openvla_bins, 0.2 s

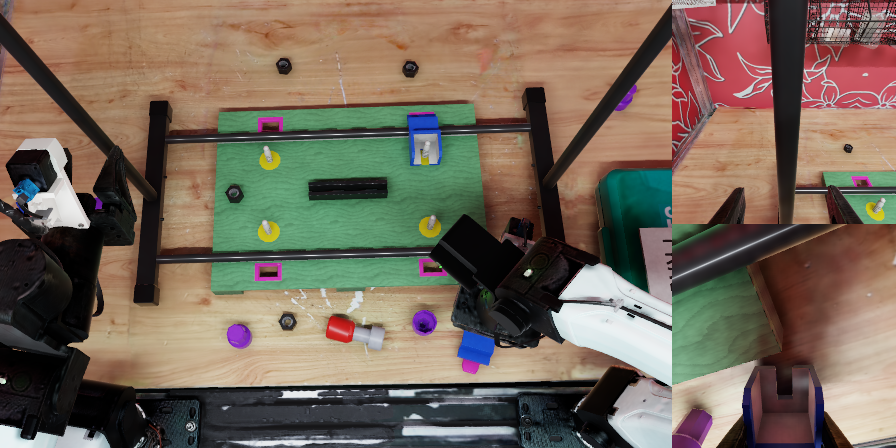R 195 123 805, 2 28 96, 95 30 -11, 42. L -266 -69 669, -1 -89 46, 100 -2 -3, 49. Camera 846, -3 -32 -95

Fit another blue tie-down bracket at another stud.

131 128 121 126 131 127 81 128 128 128 128 128 128 135
